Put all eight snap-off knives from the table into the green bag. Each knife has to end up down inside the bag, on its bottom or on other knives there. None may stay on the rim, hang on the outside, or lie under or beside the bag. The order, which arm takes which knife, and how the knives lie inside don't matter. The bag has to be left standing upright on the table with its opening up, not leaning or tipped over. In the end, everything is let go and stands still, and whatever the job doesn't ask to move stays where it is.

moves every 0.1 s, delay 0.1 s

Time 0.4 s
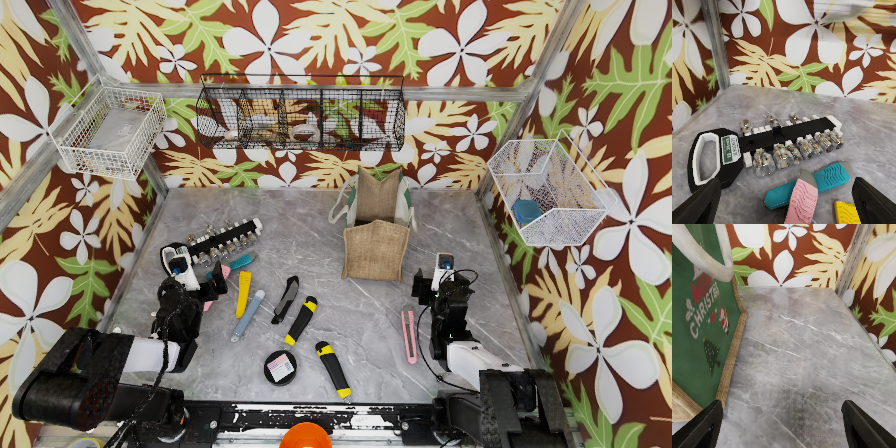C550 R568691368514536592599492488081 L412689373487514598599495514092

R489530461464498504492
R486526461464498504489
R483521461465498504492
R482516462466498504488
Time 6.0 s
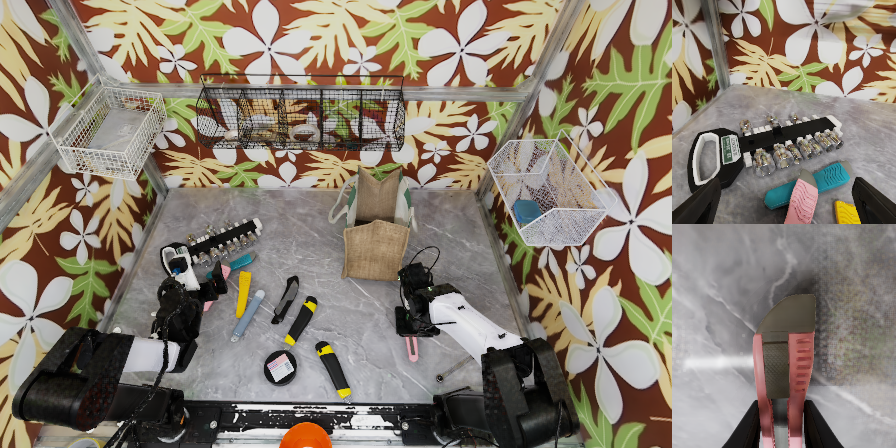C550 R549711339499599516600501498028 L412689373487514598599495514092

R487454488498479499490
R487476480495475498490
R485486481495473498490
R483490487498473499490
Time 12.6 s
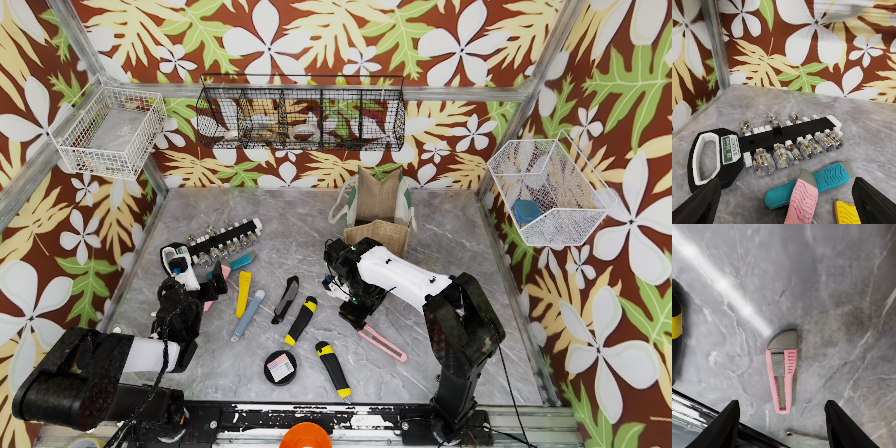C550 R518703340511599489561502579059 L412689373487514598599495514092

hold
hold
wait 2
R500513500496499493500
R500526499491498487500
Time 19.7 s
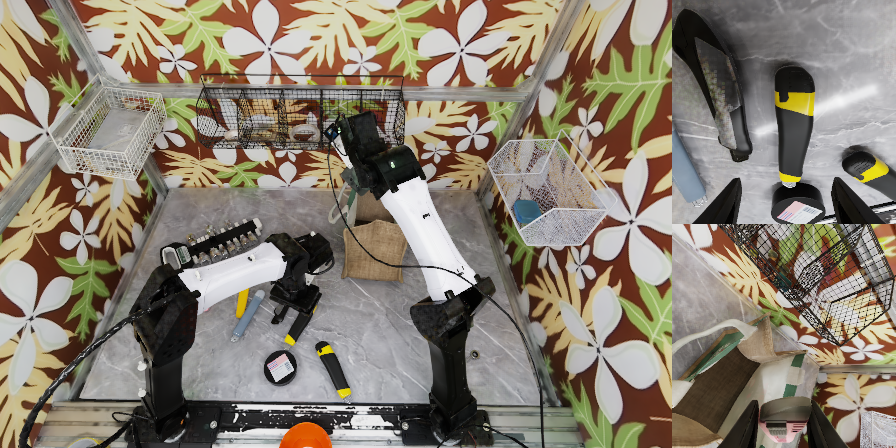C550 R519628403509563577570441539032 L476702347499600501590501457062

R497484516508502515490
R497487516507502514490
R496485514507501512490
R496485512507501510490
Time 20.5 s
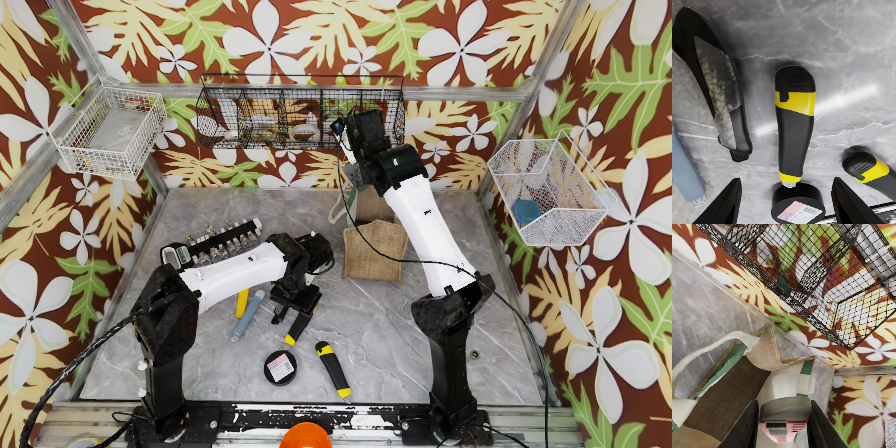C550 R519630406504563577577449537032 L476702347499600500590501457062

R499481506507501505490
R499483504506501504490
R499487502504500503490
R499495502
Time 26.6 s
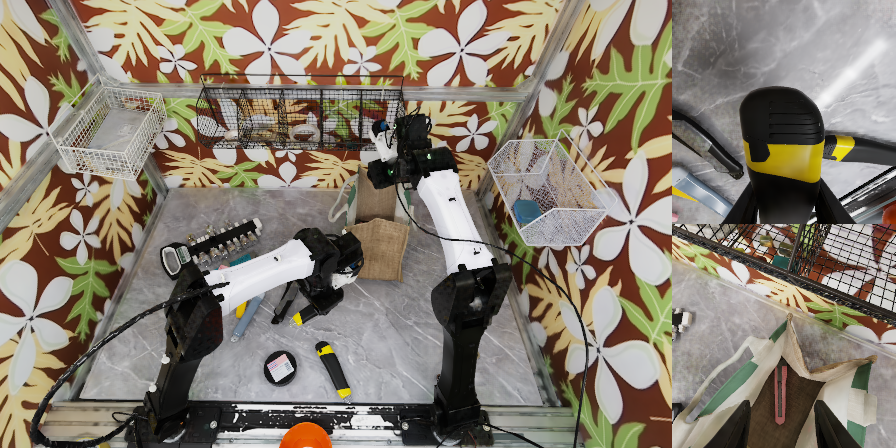C550 R527645415469570564590500543044 L492696345499600500557500418037

R497484494504497501500 L520497502501530499490
R498484495504497501500 L520498502501530499490
R498485495504498501500 L521498504501530499490
R499488497503499501500 L522499504501530499490
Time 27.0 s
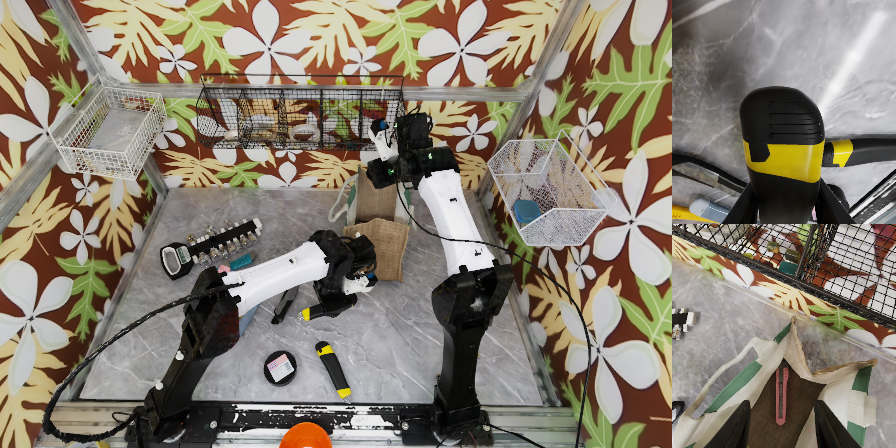C550 R526643414467569565589500546044 L498699345500600499532499405037

R500493498 L521501504501530499490
L520502503500530499490
R500502502 L520504502500530499490
R500503502 L520506502501530499490
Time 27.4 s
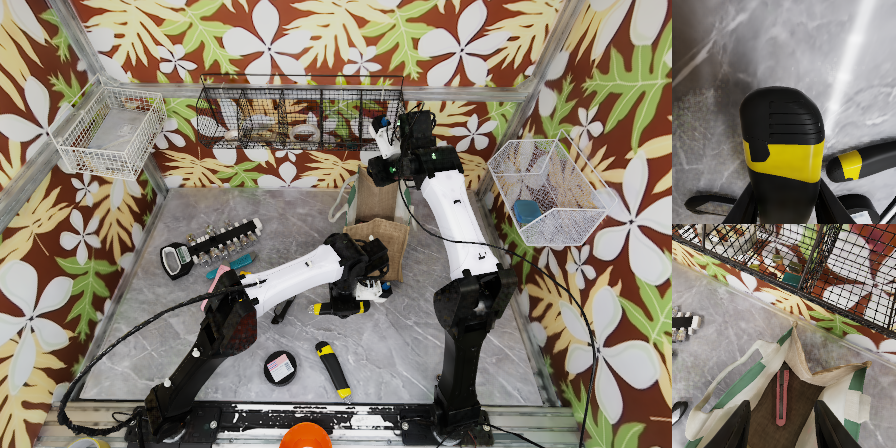C550 R526640413466567566589499546044 L505702346500600499505499400037

R500503502 L519512502501530499490
R500503502 L518514502500528499490
R500503501 L514510503501522499490
R500503501 L512508504501515498490
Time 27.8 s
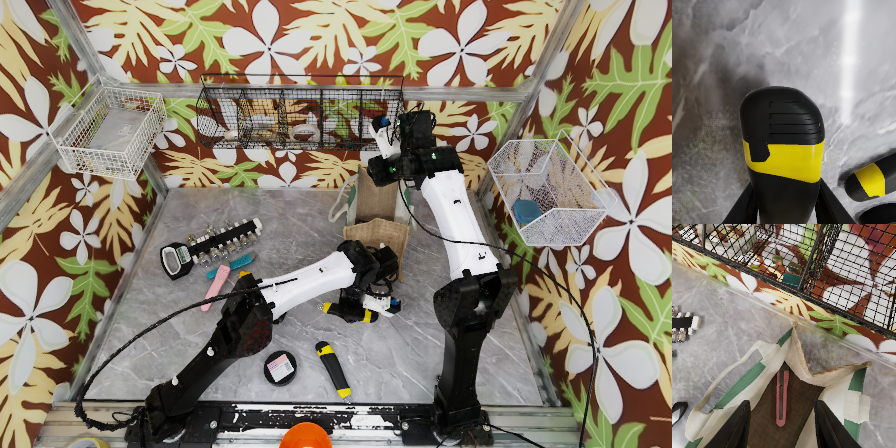C550 R526640413466567566589499546044 L510709346498600497479497402037

R500503501 L509505504502511497490
R500503501 L509505505502508496490
R500504501 L507506504502506497490
R500503501 L505506503501505498490
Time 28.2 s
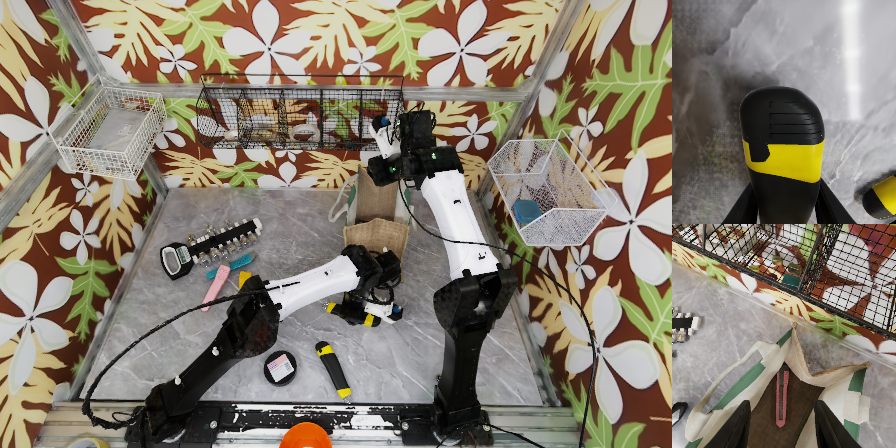C550 R526640413466567566589499546044 L512714346498600497470497405037

R500503501 L505505503501504498490
R500503501 L504506502501503498490
R500503501 L502507501
R500503501 L502506501
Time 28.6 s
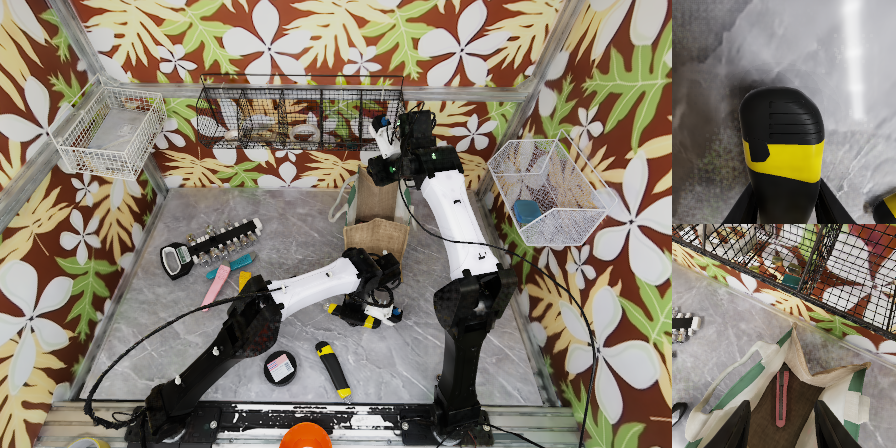C550 R526640413466567566589499546044 L513717346499600498468497405037

R500503501 L504500502
R500503501 L505496503502501498490
R500503501 L504496503
R500503501 L503496502
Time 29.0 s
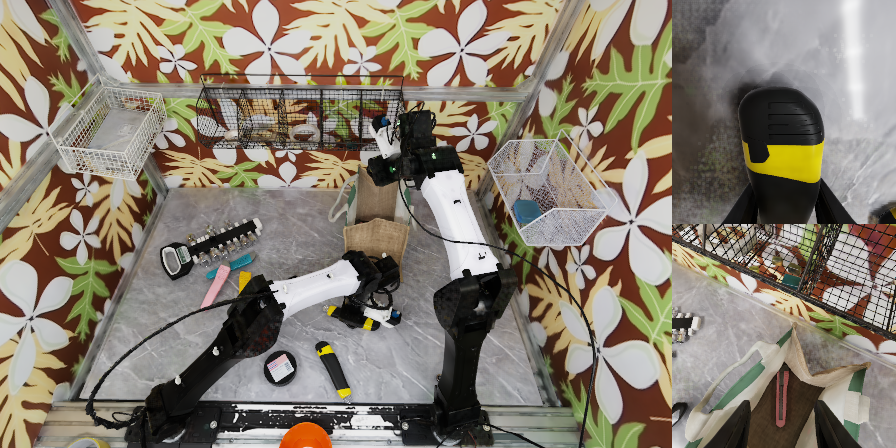C550 R526640413466567566589499546044 L512719346499600498467497406037

R500503501 L502496502
R500503501 L502495502
R500503501 L502496502
L502496502
L502496502
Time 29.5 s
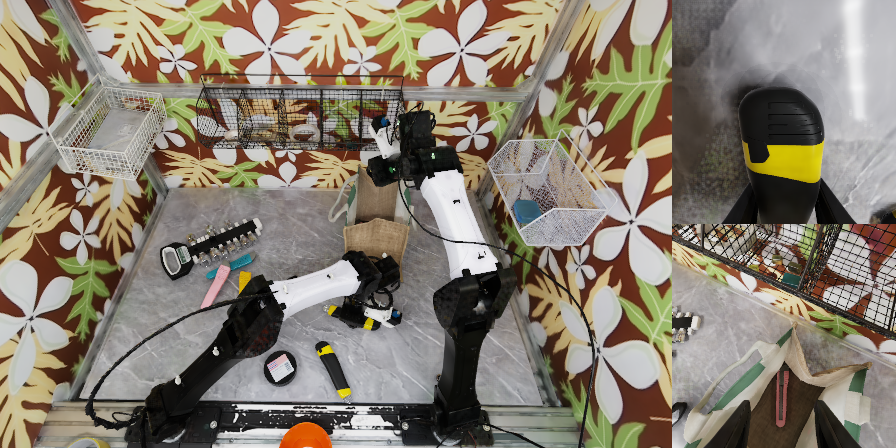C550 R526640414466567566589499546044 L513719346499600498467498406037

L502496502
L502496501
L502496501
L502497501
L501497501
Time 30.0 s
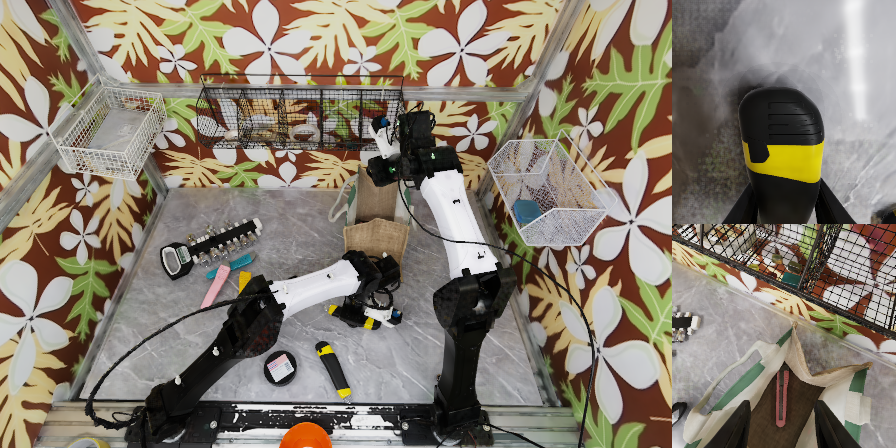C550 R526640414466567566589499546044 L513718347499600499467498406037

hold
L498501499
L498501499
L498501499
L498501499
L498501499
L498501499
L498501499
L498501499
hold
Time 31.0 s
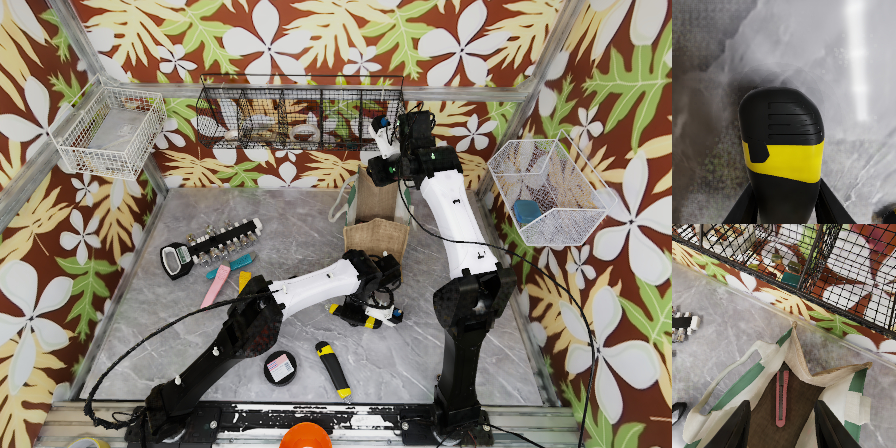C550 R526640414466567566589499546044 L514718347500600499466499406037

hold
hold
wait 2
L500498500500500499520
L501497500500500499520
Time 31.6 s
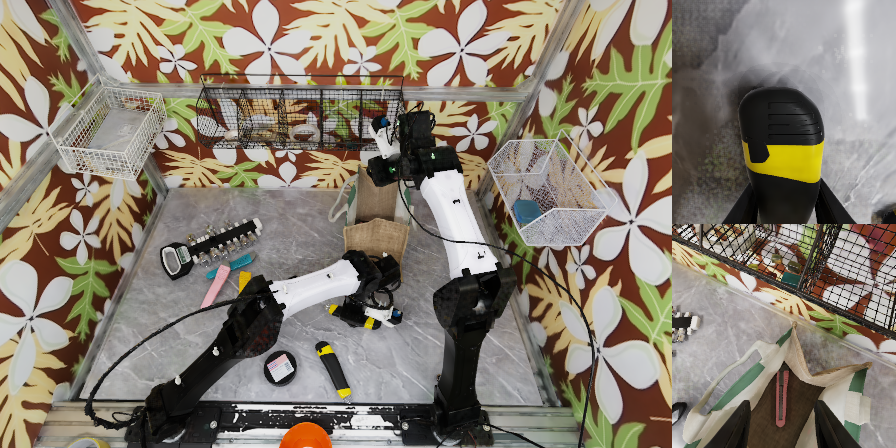C550 R526640414466567566589499546044 L513718347499600499466498406037

L501494500500500499518
L502492501
L500477501
L498462502501498498500
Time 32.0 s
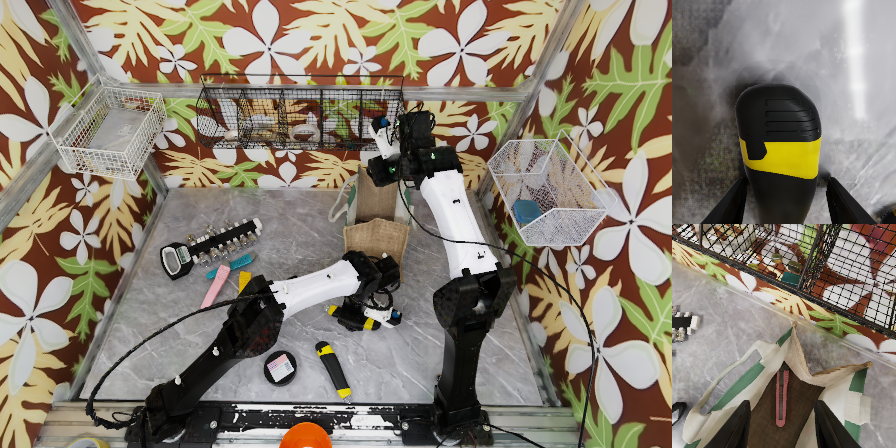C550 R526640414466567566589499546044 L512718346498600498466497406055

L499460503501498498500
L487459504502493498500
L474461504502487499500
L473469503501487500500
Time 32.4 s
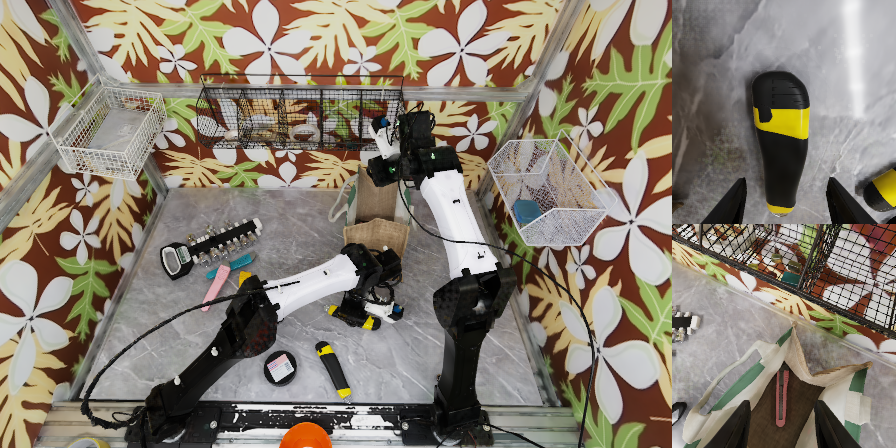C550 R526640414466567566589499546044 L511710346499600499468498405055

R497500486499499496500 L469474508503483499500
R493501473497498492500 L466482510503481499500
R491500460497497488500 L459488510503478500500
R488488449499495487500 L462487514505477497500
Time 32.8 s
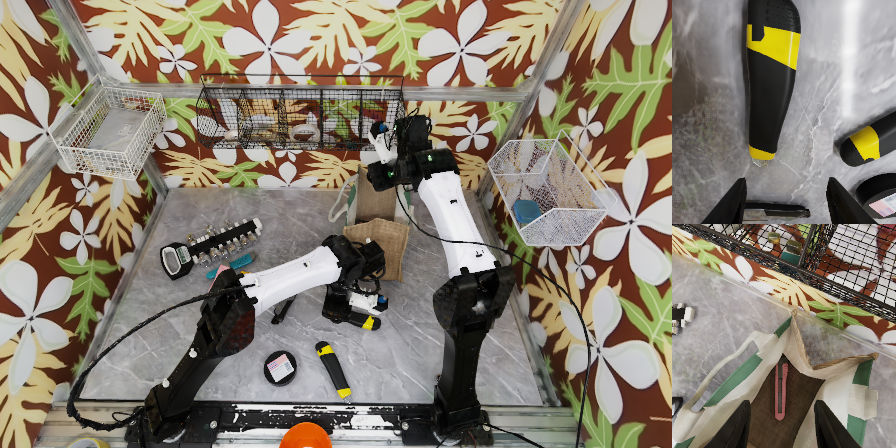C550 R526646412470572563589498546044 L500703346496600498482497402055

R489481444500494486500 L463488516507477496500
R493480445500494486500 L464490516507477496500
R495488447499495485505 L465492517507477496500
R496497447496495485505 L465494518506477496500
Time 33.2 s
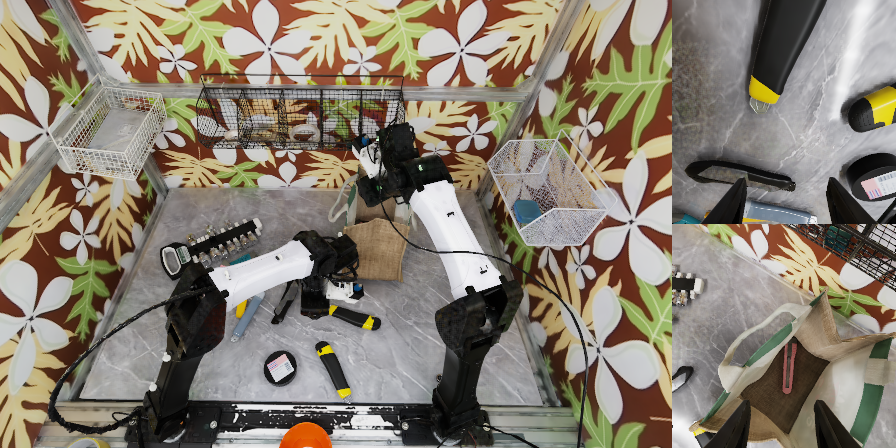C550 R520644398475576559585488551044 L485701348495600500503500400055

R496502447495494484500 L464495518505477496500
R497501447495494485500 L463496518504477496500
R497503447495493485500 L463496518504478496500
R498503448495493485500 L463497517504478497500
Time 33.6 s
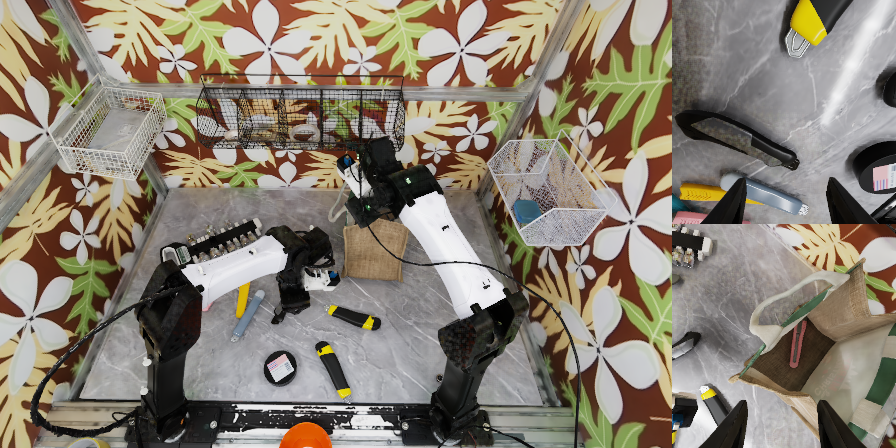C550 R515647384482583553579480558048 L472701351496600500525501403055

R498508450494492485500 L463497517503479497500
R499512453494492485500 L463498516503479497500
R500519457492491485505 L462498516503479497500
R500523461491491486505 L462498515503479497500
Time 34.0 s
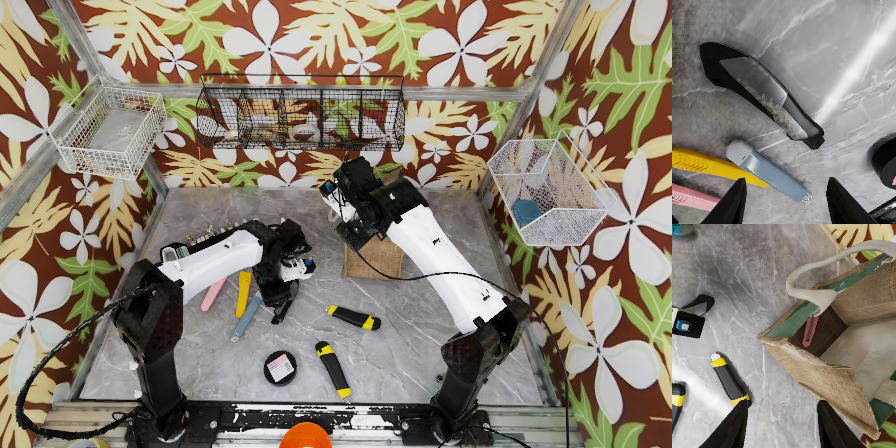C550 R511652371490589545570475567049 L458701355496600500545502411055

R500526468490490487500 L462498515503479497500
R499529472490490488500 L462499515502479497500
R498532477489489489500 L462500515502479497500
R497537480488489489500 L463500514502479497500
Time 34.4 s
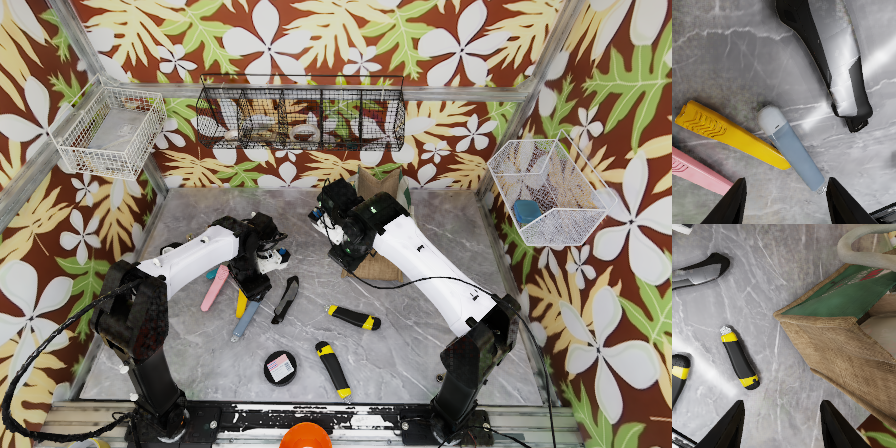C550 R509662363497594535561475575052 L444701359496600500563502423055

R495541483486488490500 L463500513502480496500
R493544484485488490500 L463499513502480496500
R492543485485488492500 L463499514502480496500
R491542485485488493500 L463500514502480497500
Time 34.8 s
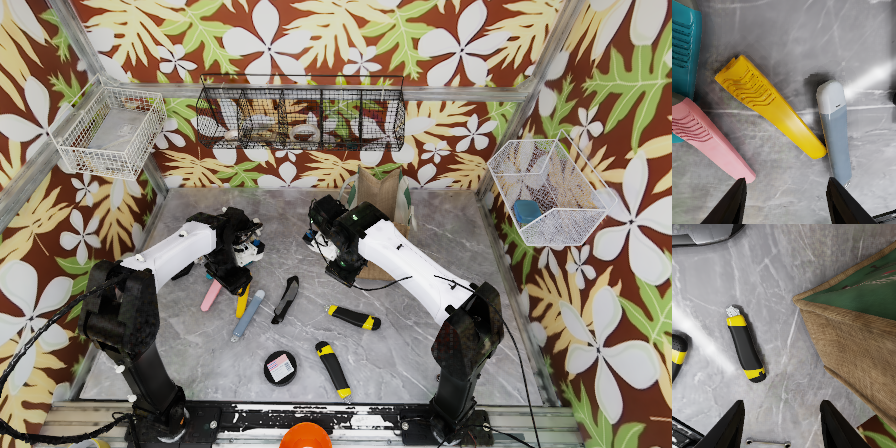C550 R508676359504597522552479583052 L431702363497600498578501438055

R491541485485489494500 L463500514502480497500
R491539485485489495500 L465501513502481497500
R493527486488491496500 L477501511502486497500
R495523487489492497500 L484502511502489497500
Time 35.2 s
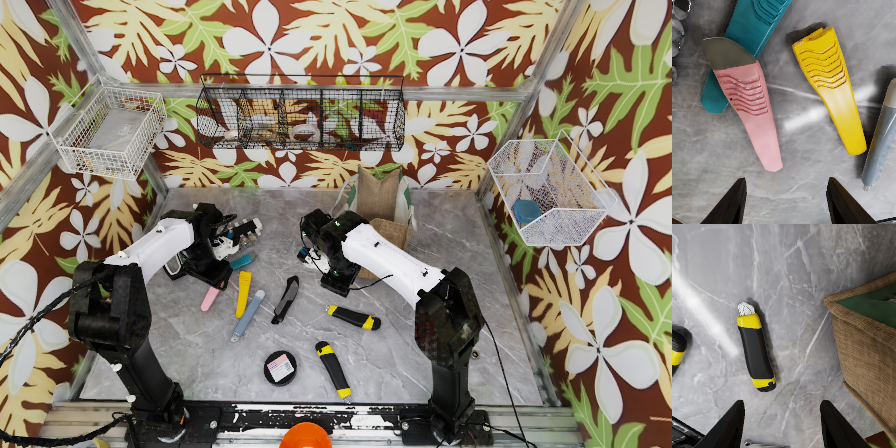C550 R505689357509599509544488589052 L418702365498600498589501455055

R495519487490493497500 L489502511502491497500
R496520487490493497500 L490502511502491498500
R497519486490493496500 L488502511501492498500
R499512487492494497500 L493502511501494498500
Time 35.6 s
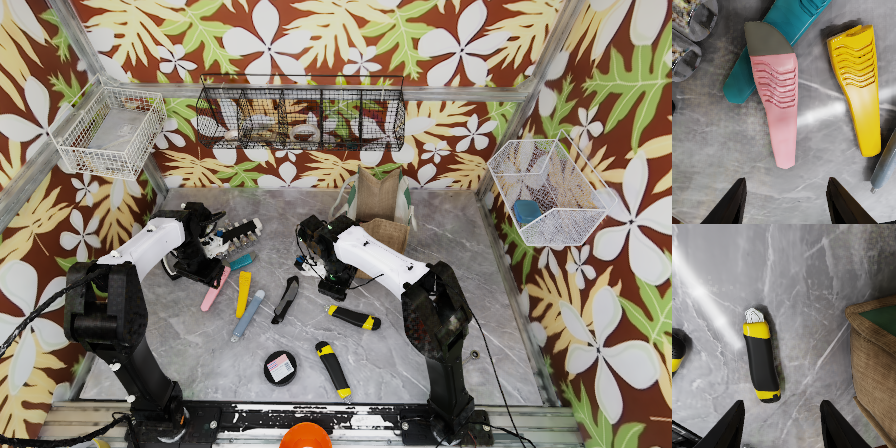C550 R504696357511599503540493591052 L413703366499600498592501462055

R499509487492495497500 L497502511502496498500
R500508487492496498500 L499501509502497498500
R500509487492496497500 L500501509502497498500
R499509487492495497500 L500501509502497498500
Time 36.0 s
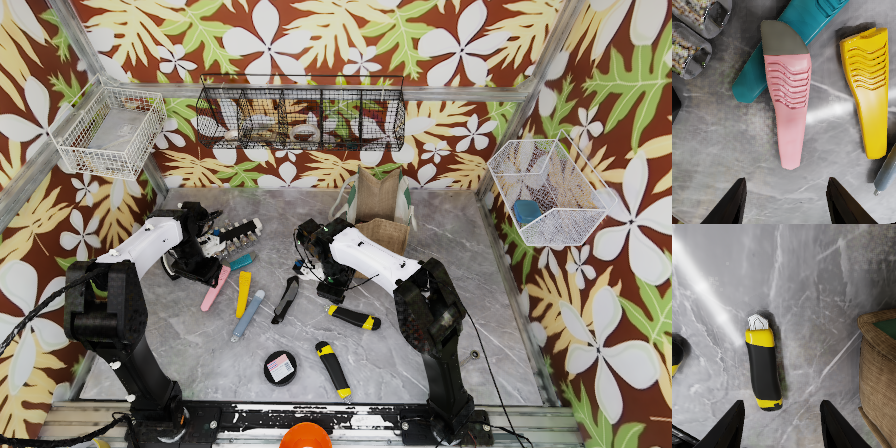C550 R503700357512599500538495592052 L412703367499600498593500464055

R499508487493495497500 L500501508502497498500
R499508488493495498500 L500501508
R499504488494496498500 L500500506
R500502488494497498500 L500500504
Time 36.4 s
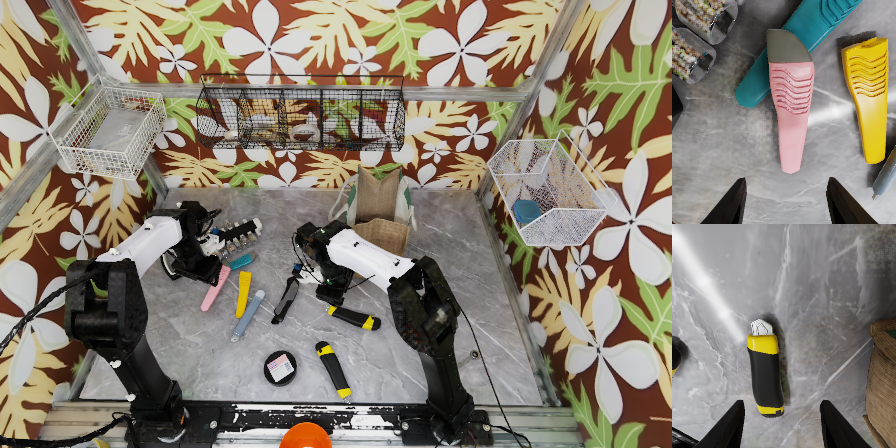C550 R502703356513599498536497593052 L412703368500600499594500466055

R501501488494497498500
R501500489495497498500
R501499489495497499500
R501499489495497498500
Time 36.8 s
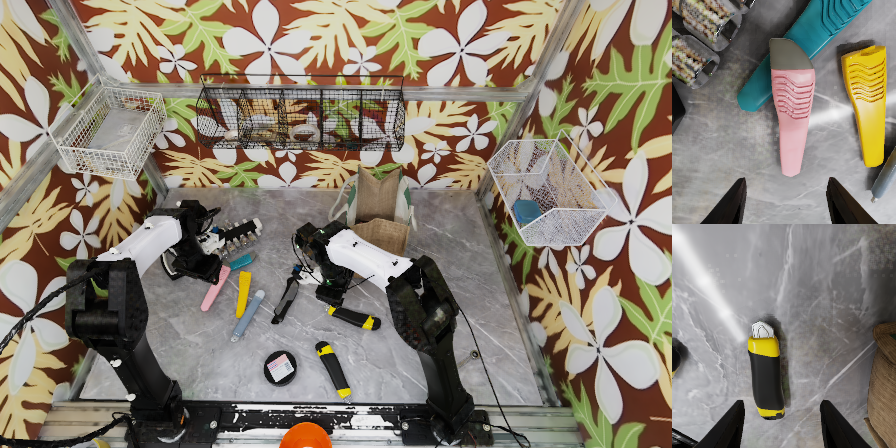C550 R502704356513599497536498593052 L412703369501600500594499466055

R502499489495498498500
R502499492496498498500
R501498496
R500497499
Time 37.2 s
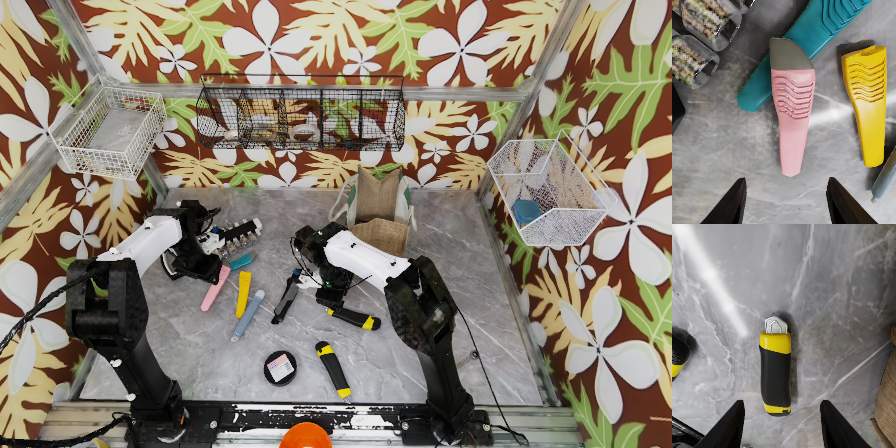C550 R503704353515599493533502594052 L412703369501600500594499466055

R499497501
R499498501
hold
hold
